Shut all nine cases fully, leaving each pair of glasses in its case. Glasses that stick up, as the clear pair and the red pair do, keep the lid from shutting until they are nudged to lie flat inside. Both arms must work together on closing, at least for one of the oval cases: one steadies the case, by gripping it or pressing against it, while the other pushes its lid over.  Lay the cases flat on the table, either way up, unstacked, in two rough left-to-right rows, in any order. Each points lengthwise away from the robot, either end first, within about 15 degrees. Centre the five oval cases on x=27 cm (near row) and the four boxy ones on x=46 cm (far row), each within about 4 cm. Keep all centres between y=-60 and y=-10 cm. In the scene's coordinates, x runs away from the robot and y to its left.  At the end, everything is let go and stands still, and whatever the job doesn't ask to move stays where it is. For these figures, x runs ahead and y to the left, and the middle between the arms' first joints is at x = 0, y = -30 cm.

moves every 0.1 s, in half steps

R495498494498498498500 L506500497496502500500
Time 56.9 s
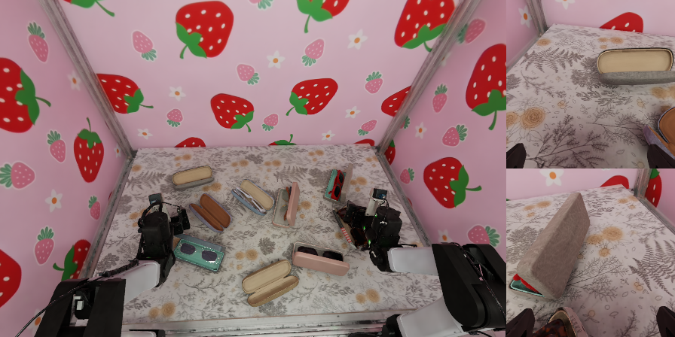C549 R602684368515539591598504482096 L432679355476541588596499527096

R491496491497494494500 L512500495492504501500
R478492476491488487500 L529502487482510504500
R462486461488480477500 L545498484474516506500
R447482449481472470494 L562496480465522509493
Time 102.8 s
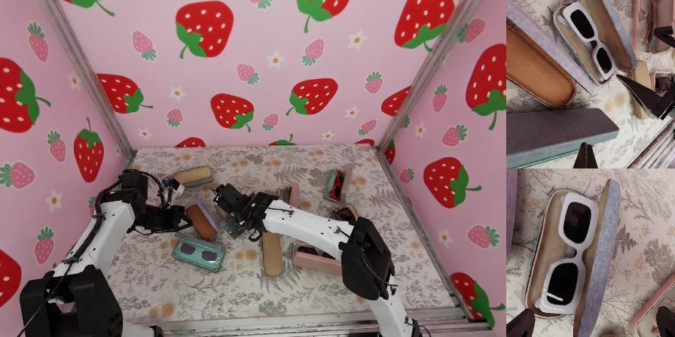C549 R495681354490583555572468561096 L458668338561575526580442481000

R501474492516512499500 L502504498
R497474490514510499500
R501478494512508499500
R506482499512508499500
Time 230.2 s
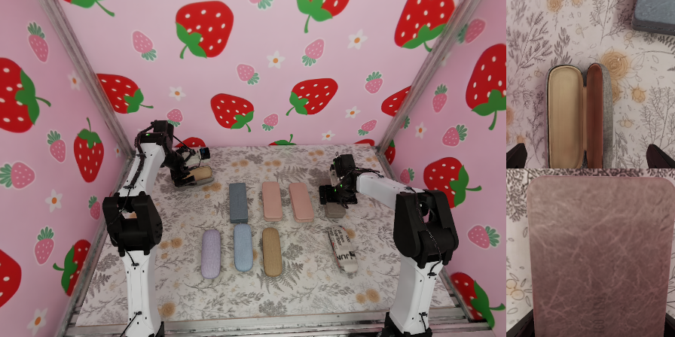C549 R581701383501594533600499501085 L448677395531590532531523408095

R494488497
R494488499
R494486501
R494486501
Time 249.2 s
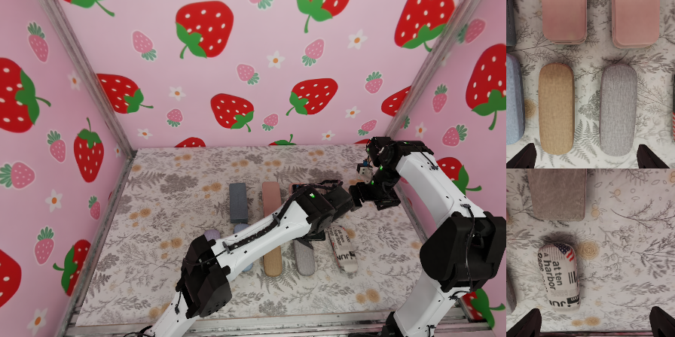C549 R593668353500600499600500505085 L534666331498594533600501504080

L492498497
hold
L502504496
L499508494
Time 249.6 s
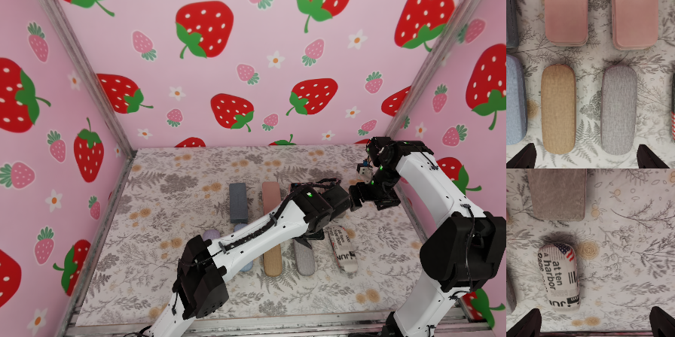C549 R593668353500600499600500505085 L534665332499594534600500504080

L499508494
L499506494
L502502496
hold
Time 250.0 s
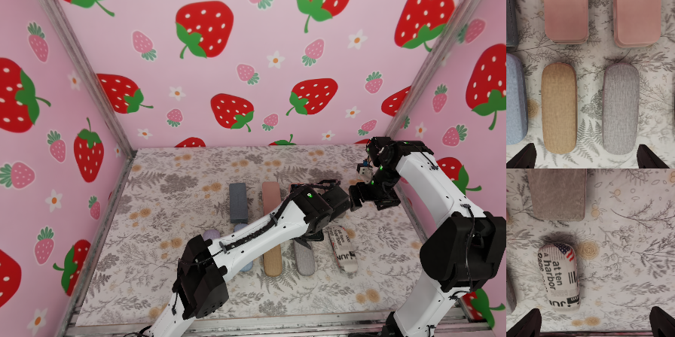C549 R593668353500600499600500505085 L534666331498594533600501503080

hold
hold
hold
hold
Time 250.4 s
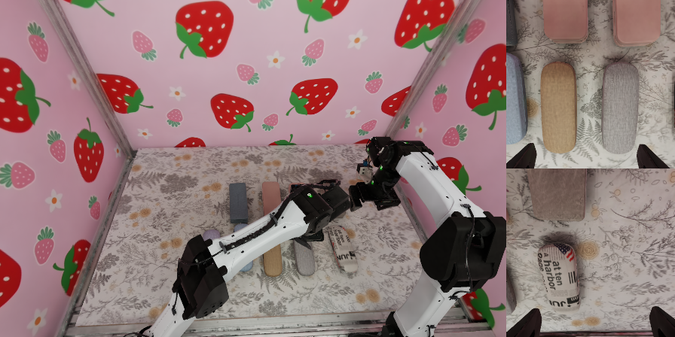C549 R593668353500600499600500505085 L534666331499594533600500503080

hold
hold
hold
hold
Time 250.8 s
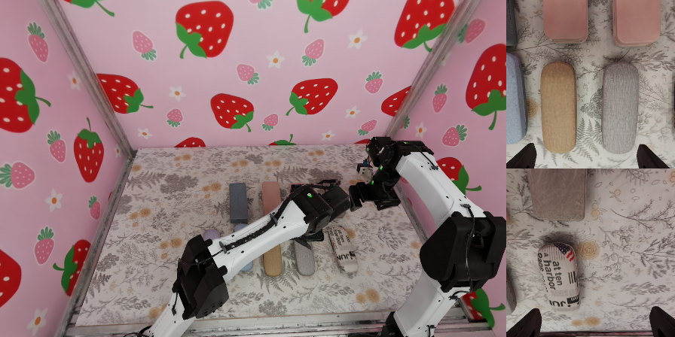C549 R593668353500600499600500505085 L534666331499594533600500503080

hold
hold
hold
hold
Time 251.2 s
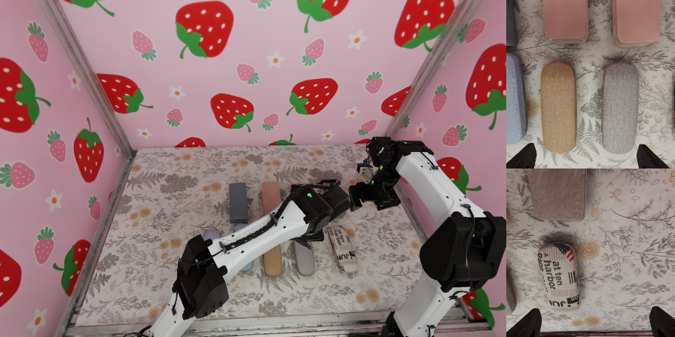C549 R593668353500600499600500505085 L534666331499594533600500503080

done
